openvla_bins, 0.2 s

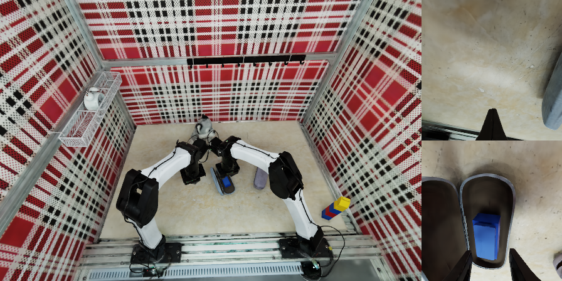R 81 180 921, 2 66 75, 94 -27 21, 40. L -76 194 856, 3 64 77, 94 -28 20, 0. Camera 881, -2 -65 -76

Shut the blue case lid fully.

136 115 119 138 122 135 106 130 128 129 128 128 127 0
